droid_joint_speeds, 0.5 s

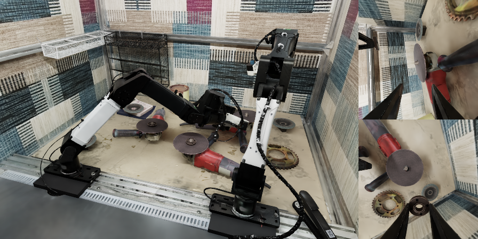R joints -8 127 140 -85 -12 -75, 478 -345 219, 31 15 -94, 89 -41 23, 38. L joints -59 137 98 19 -25 80, 396 -224 119, 80 -51 -32, -28 14 -95, 54. Camera -531 -268 600, 84 26 -48, 29 -96 -1

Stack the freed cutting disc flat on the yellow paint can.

[0.00, 0.00, 0.00, 0.00, 0.00, 0.00, 1.00, 0.03, 0.22, 0.21, -0.02, 0.00, 0.00, 0.43]
